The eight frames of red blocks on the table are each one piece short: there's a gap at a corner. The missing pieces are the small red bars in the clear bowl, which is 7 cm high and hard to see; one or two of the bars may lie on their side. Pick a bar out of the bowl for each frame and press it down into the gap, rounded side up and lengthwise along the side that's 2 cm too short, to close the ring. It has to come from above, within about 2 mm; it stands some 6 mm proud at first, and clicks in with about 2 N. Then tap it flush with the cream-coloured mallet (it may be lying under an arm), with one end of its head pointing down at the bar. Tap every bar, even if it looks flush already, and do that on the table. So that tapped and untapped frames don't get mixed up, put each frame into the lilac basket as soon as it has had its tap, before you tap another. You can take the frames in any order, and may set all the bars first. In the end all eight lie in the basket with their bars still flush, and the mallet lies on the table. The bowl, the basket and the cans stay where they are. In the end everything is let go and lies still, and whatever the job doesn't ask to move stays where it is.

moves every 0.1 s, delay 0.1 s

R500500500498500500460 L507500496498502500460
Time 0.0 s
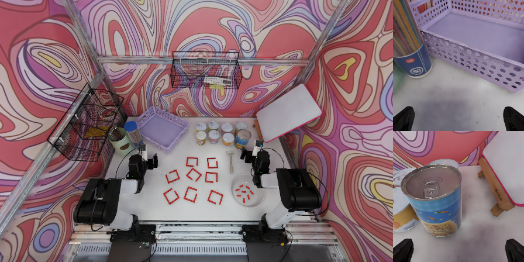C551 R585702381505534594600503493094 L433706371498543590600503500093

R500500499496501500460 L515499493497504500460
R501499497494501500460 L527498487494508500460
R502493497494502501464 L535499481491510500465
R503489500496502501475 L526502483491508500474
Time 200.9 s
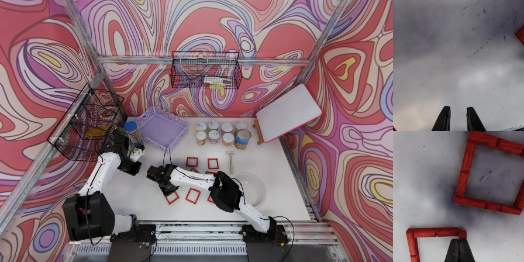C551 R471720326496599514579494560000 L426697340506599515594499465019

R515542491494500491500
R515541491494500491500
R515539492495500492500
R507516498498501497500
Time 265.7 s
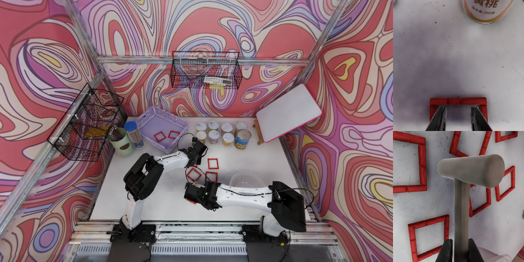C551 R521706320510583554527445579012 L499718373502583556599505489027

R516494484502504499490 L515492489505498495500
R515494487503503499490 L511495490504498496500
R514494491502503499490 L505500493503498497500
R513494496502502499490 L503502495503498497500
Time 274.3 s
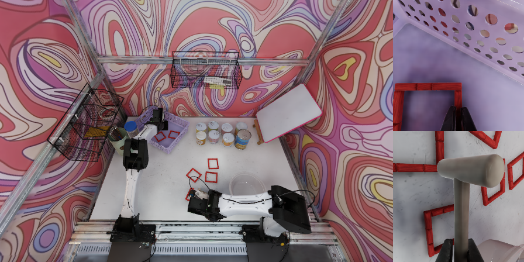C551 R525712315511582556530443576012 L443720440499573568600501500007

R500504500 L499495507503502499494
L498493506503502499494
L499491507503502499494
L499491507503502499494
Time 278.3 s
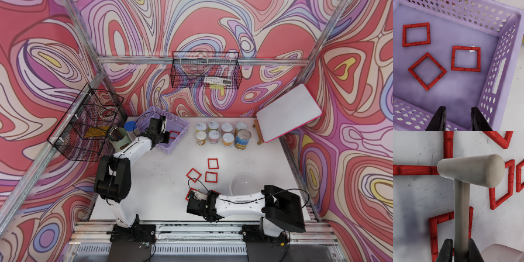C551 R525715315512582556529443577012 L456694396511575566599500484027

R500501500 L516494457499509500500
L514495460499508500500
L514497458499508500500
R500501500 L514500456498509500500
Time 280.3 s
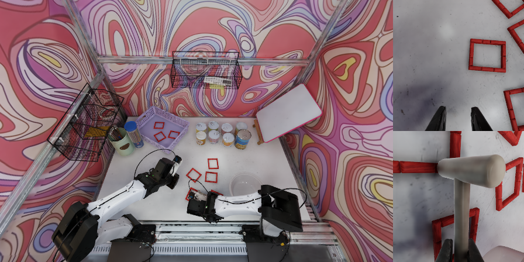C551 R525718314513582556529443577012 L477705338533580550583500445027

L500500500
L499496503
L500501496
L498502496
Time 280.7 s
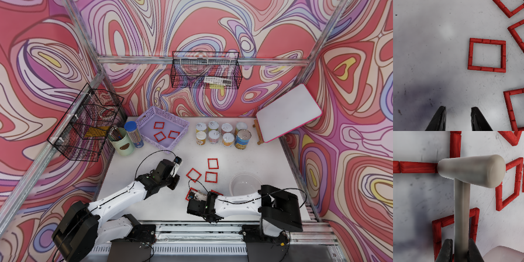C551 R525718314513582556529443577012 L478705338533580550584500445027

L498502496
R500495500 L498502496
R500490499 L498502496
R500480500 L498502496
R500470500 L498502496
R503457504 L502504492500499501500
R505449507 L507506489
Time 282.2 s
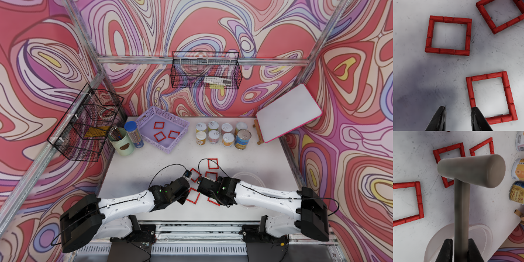C551 R536695324515582555529443577012 L490713323531582549584501446027

R508482511502497501490 L506513496502486499500
R507482510502497502490 L505513497502488499500
R503484507502498503490 L502513500502491500500
R500487504502498503490 L499511504502492500500
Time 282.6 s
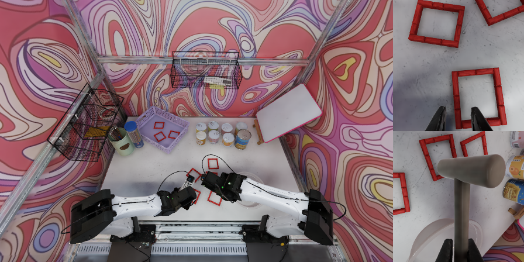C551 R540692327515582556527442577012 L493717319527581551588501452027

R498490503501499503490 L496511506502494500500
R498490503501500503490 L496511505502495500500
R498490503502500503490 L496509504502496501500
R497490503502500503490 L497509504502497501500
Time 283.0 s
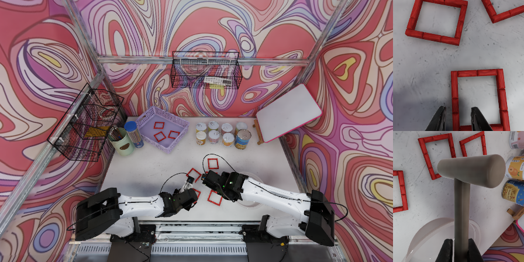C551 R540692327515582555525443578012 L493720319526581553589500455027

R497490502502500503490 L497510504502497501500
R498491502502500503490 L497510503501497501500
R499495501 L496508503501497502500
L497504503501498501500
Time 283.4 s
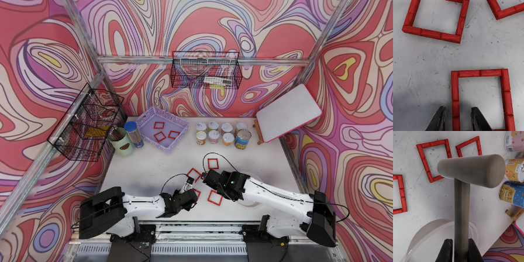C551 R540690328513581557527442577012 L493722319526581553590500456027

L497503503501498501500
L496504503501498502500
L496504503501498502500
L496504502501498502500
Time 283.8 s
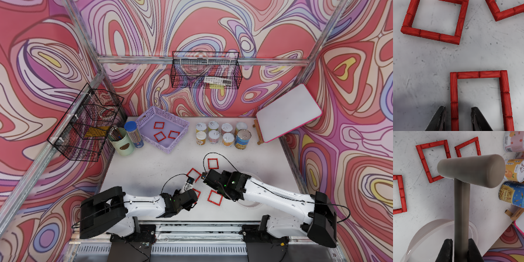C551 R540689328512581557527442577012 L494723320526580553590500456027

L497502502
L497501501
L498501501
L498501500
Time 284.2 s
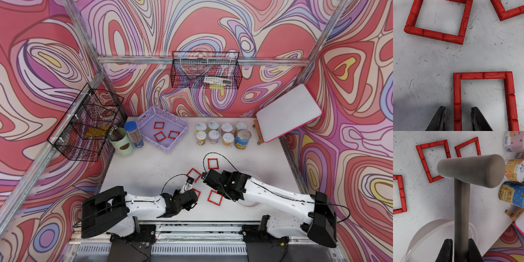C551 R540689328512581557527442577012 L493723320525580555590501457027

hold
hold
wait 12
L500501499500500500473
L500501499500500500473
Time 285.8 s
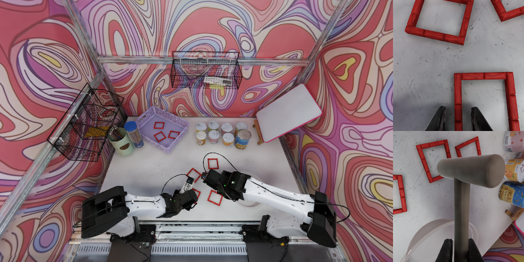C551 R540690328512581557527442577012 L493723320525580555590501457019

L500500500500500500490
L500501500499500501494
L500492500499500501494
L500483501499501501494
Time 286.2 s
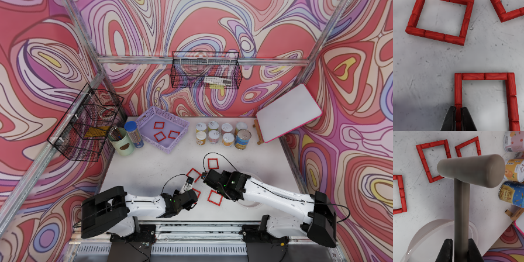C551 R540690328512581557527442577012 L493723320525580555590501457007

L498471508500502500494
L498459517500503498494
L501460520501503497494
L501464526501504497494
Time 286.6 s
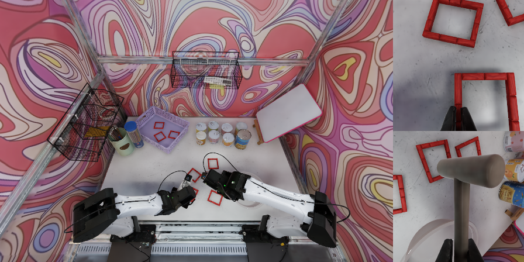C551 R540690328512581557527442577012 L490717323522581554591503458007

L499471530501505499494
L496471537501505498494
L502471530502506497494
L504471530502507496494
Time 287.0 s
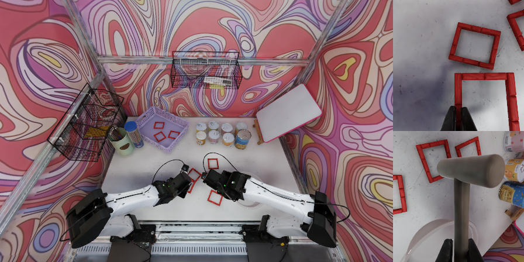C551 R540690328512581557527442577012 L485712332520582553591504460007

L503471533502508496494
L499470541503506496494
L502475534503506496494
L503478533503507497494
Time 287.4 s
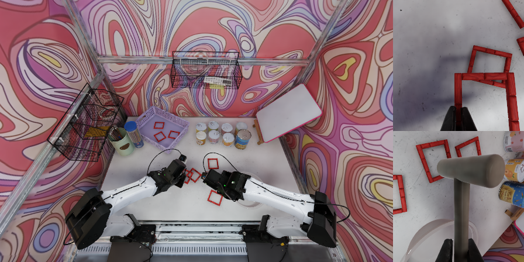C551 R540690328513581557527442577012 L482706342522582553591503458007

L502477535502507497494
L498474544503506496494
L501475537504506496494
L501476536504506496494
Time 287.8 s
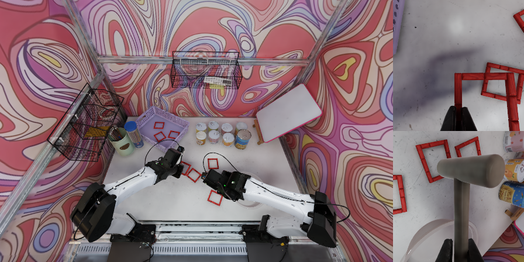C551 R540690328513581557527442577012 L479703352522583551590502457007

L501477537503507497494
L497475545504506496494
L499476537504505496494
R497502501 L499477536504506496494
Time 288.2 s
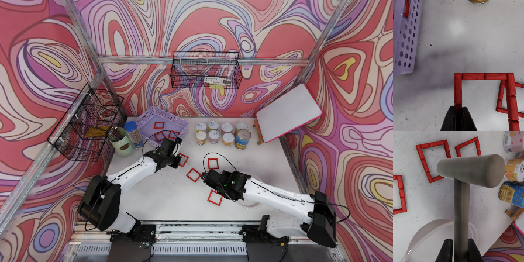C551 R540690328512581557527442577012 L475700363523583551590502456007

R493504502 L499477538504506497494
R489505503 L496476546504505497494
R489503502 L497478537505504497494
R484503504 L497479536504505497494
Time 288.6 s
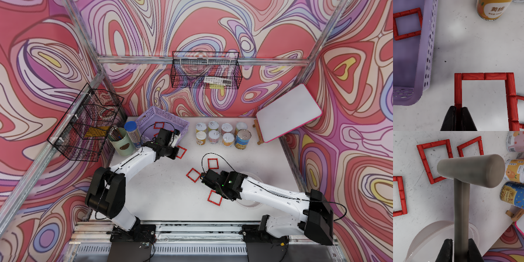C551 R539692329514582556526442577012 L472697374524583550589501455007

R478504505501501503490 L496480538504506497494
R472507506501501503490 L494478547504505497494
R476505504501501503490 L496480538504504497494
R477505504502501504490 L496482536504505497494
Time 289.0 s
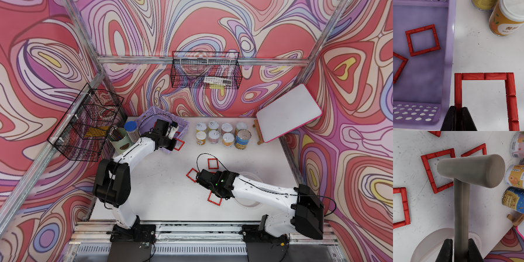C551 R534695330515582556525442578012 L468695385525583550589501455007

R476505504502501504490 L496483537504506497494
R472508505502501504490 L493482546504505497494
R477506504501501504490 L494484537504504497494
R479506504501502504490 L494486536504505497494
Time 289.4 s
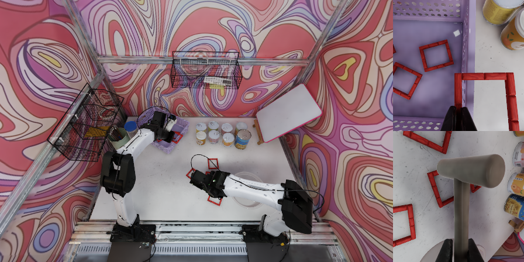C551 R527699331515582556525442578012 L465693397526583550589501453007

R479505504501502504490 L494489536503505497494
R476508504501501503490 L492490546504505497494
R481507502501501503490 L493491536504504497494
R485508501501501503490 L494499532503505498494
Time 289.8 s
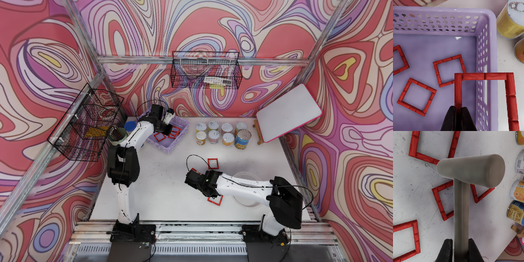C551 R522702333515582556526442577012 L461693408527582550588500453007

R487508501501501503490 L495505531503505498494
R486511501501501503490 L495510539504506497494
R488509500 L495507530503505497494
R491509500 L496514522503505497494
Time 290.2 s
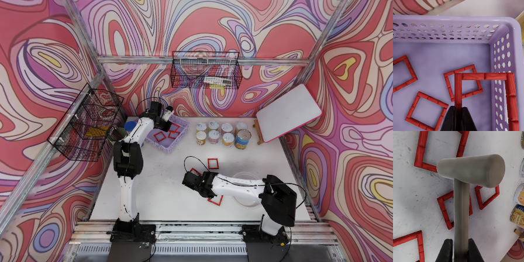C551 R519706334515582556526442577012 L459698418527583549587500451007

R493510499 L499517516504505497494
R495512499 L502519517505505497494
R498512497 L503515517506504497494
R500512496 L502516515506503497494
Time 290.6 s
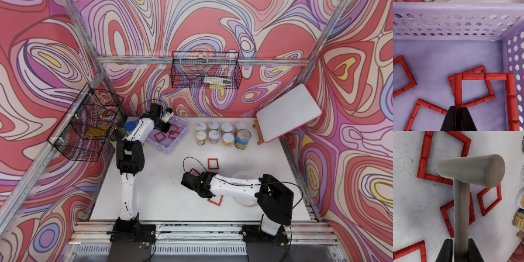C551 R517708334513581557527442577012 L457706420528584546586499449007

R500511496 L502513513506503497494
R501511496 L502510513507503497494
R501511496 L502509514507503497494
R501510496 L502507513506503497494
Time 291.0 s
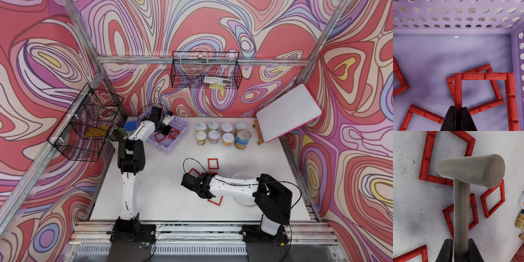C551 R517710334513581557528442577012 L457712420529584546586499449007

R501509496 L502505513506503497494
R501509496 L502503512506503497494
R501509496 L502503511506503497494
R501509496 L502504511506503497494
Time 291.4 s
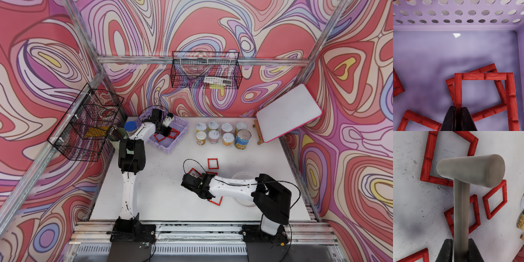C551 R517711334512581557528442576012 L457716421529584546586499448007

R502508495 L502504511505503497494
R502507495 L502501510505502497494
R502506495 L502498510505502497494
R502505495 L502495510506502497494
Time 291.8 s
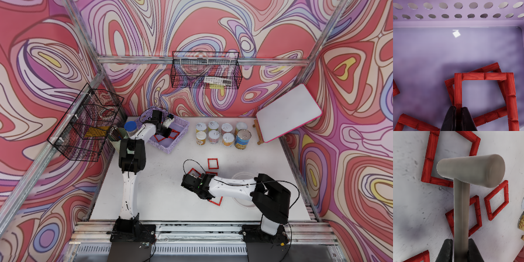C551 R517712334512581557528442576012 L457718421529584546585499448007

R502505495 L502494511506502497494
R502505496 L502494510505502497494
R501503498 L502492510505502497494
L502493509505502498494
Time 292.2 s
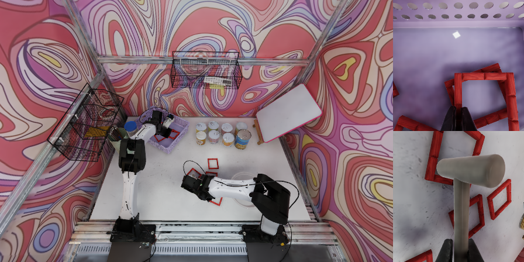C551 R517713334513581557528442577012 L457718421530583547585499448007

L501494508504502498494
L501496506
L501498503
L501498502
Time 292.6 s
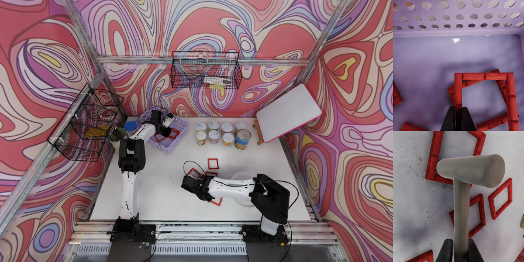C551 R517713333513581557528442577012 L457718423532581549584499446007

L501497501
L500497501
hold
hold
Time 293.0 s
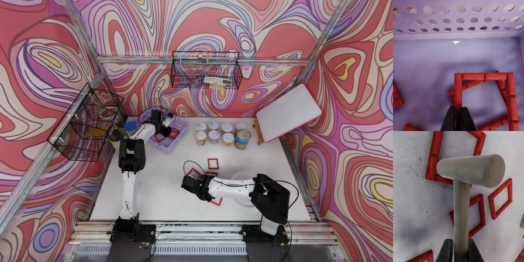C551 R517713333513581557528442577012 L457717424533580550584499446007

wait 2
R499501501 L500502499
R498501502 L500503499
R498501502 L500505499
R498501502 L500505499
R497500502 L500506499
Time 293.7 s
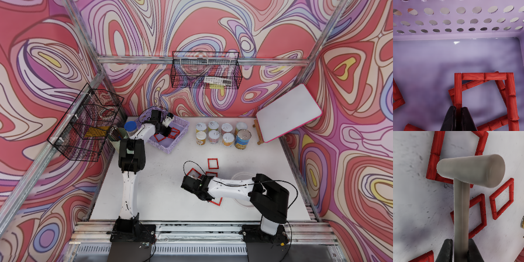C551 R518714333514581556528442577012 L457717424533580550584499446007

R497500502 L500507499
R497500502 L500508499499499501516
R497500502 L500508498499499501516
R497500502 L500508498499499501513
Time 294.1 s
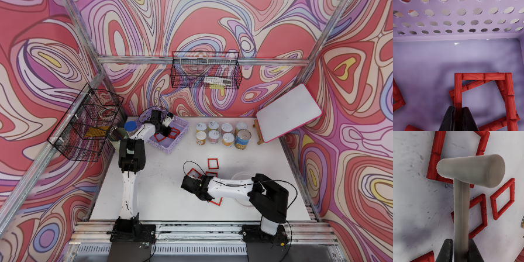C551 R518714333514581556527442577012 L457717424533580550584500446015

R497501502 L500507498
R498501501 L500501497
R498501501 L500495497
L500488496
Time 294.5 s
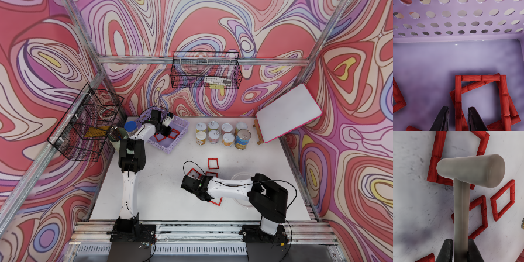C551 R517715334514581557528442577012 L457717424533580551584500446021

R499501501 L500481496
R500502501 L502470494
L503462492
R500502500 L506453485500500500506
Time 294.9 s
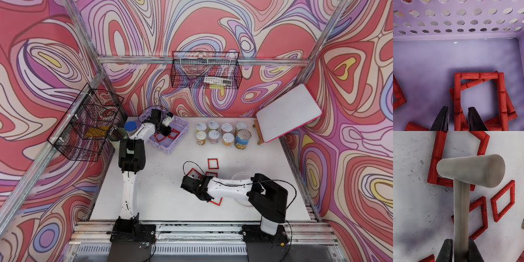C551 R517715334513581557528442577012 L457716423532581549584499446021

R501503500 L509441481502500500506
R501503500 L515436474503500500500
R502503500 L519440467503499500500
R502503500 L515458469
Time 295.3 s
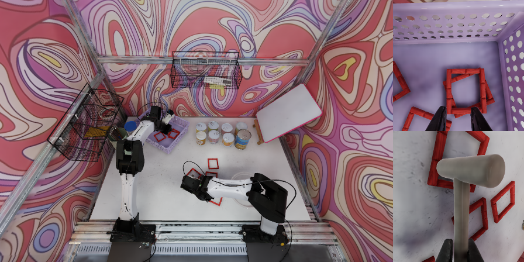C551 R516715334513581557528442576012 L460705419533581549584499445027

R502503499 L515472466500499500500
R502503499 L514479463499500500500
R503503499 L510482468
R502503499 L514476470503500500500
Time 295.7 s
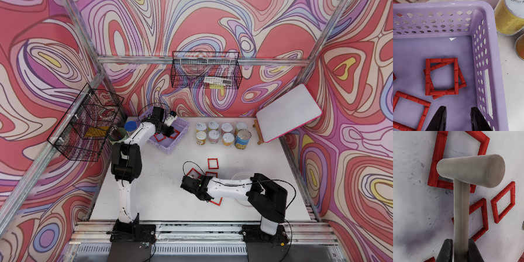C551 R516715334513581557528442576012 L465700408533582546583498444027

R502503500 L517474468505501500500
L514478471504500500500
L516479471505501499500
R499501500 L516482471505500499500
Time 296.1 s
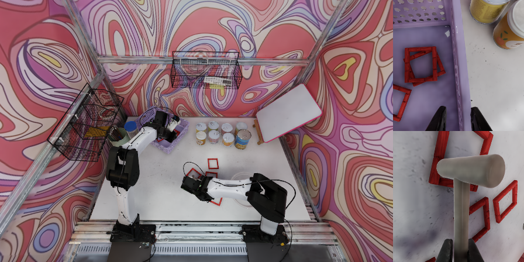C551 R517716334513581557528442577012 L470698398534583545581498442027

L512485473504500499500
L515486472504500499500
R500501500 L516488471505500499500
L513490475505500499500
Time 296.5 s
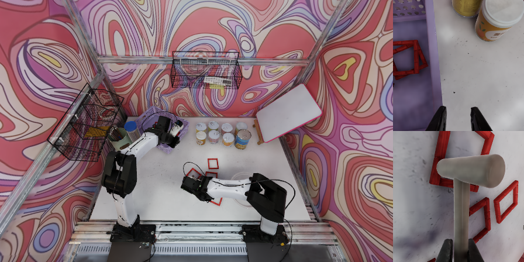C551 R517716334513581557528442577012 L475699388535583544580498440027

L514494474505501499500
L514497475505500499500
R500501499 L511498478505500499500
R504508496498499497490 L513502478505500499500
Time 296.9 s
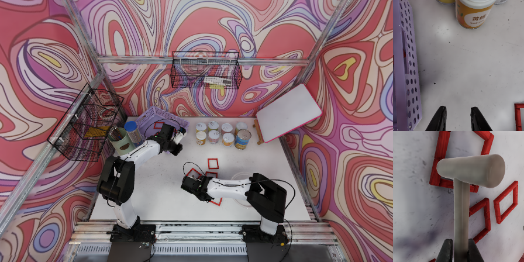C551 R517716334513581557528442576012 L480702378536583542578498437027

R507514494496499496490 L512504480506499498500
R507514494496499496490 L508501485505498498500
R505511494496499497490 L508501489505498498500
R500500500500500500490 L500500500500500500500
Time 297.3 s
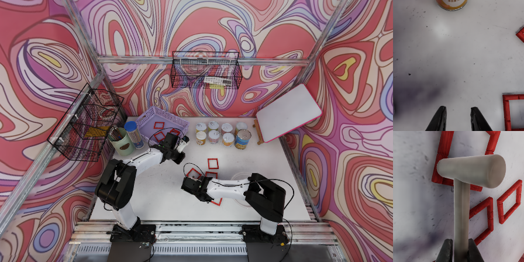C551 R518718334514581557527442577012 L483709370537584541576498436027

L500500500
L500498500
L501498499
L501497499
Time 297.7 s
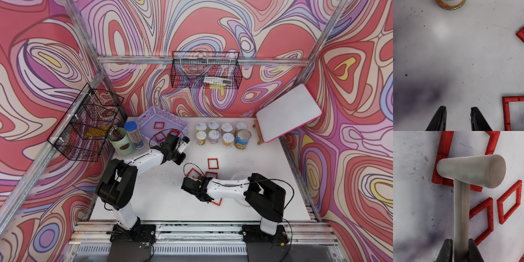C551 R517718334514581557527442577012 L484710370537583541577498436027

L501497499
L501497499
R500496499 L501497499
R500491499 L501497499
R501485500500503500490 L500497499
R500480500500506500490 L500497500
R504476497501513501490 L500497500
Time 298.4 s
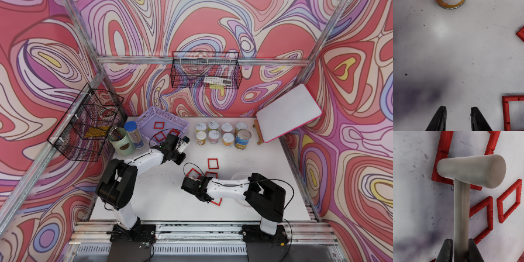C551 R518717333516581556527442577012 L484709370536584541577498436027

R507474495502520502490 L500497500
R516477489502525502490 L504499494
R524480485502527500490 L507502488
R531483481502528499490 L513506476502499499500
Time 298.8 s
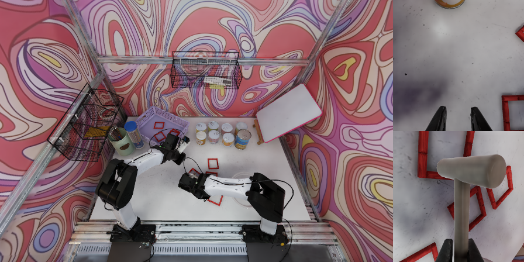C551 R519711332522582553541443572012 L484709370536584540576498435027

R534484480502529498490 L517509467504498498500
R533485480503529499490 L518509465506497497500
R530485481503527500490 L517505474508495496500
R523488484502522500490 L512500486508494496500
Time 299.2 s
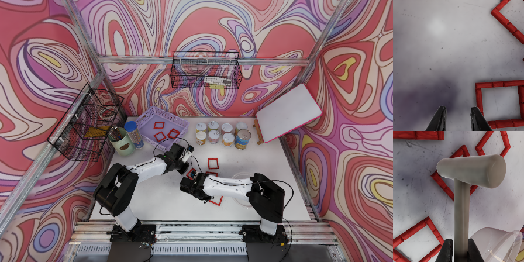C551 R528708327537581546556441558012 L490715357538584538574497433027

R520488485502522501490 L509501493508494496500
R517488486502521501490 L506501495507494497500
R515489487502519501490 L504502496506495497500
R512490490501517501490 L502504498504496498500
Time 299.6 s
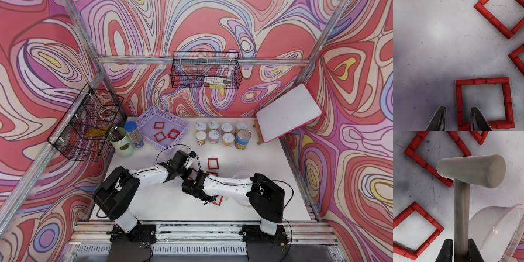C551 R533707323545580539566440545012 L494717352538582542575499434027

R510492492501515500490 L500504502504496498500
R507492495501513500490 L499506503504496498500
R506493495501511499490 L498510502503497499500
R506494496500509499490 L497511500
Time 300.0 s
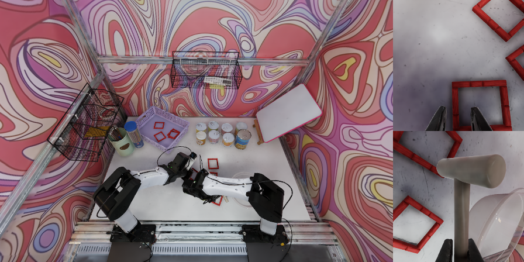C551 R535706321549580535572441537012 L495718352539580545576499435027

R506494497500509499490 L497513500
R505493498500509499490 L497514499
R505493499500508499490 L497514499
R504493499500506499490 L497511499
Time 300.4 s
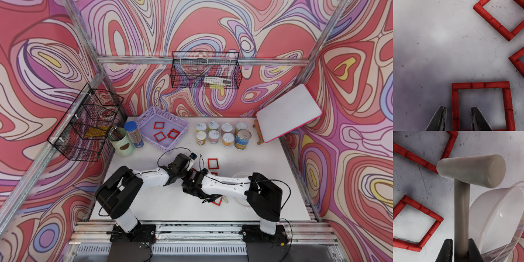C551 R535706321550580532574441532012 L495720352539580546576499435027

R505493498500505498490 L497508499
R504493499500504498490 L497506499
R504494499500504498490 L496507499
R504495499 L496507498
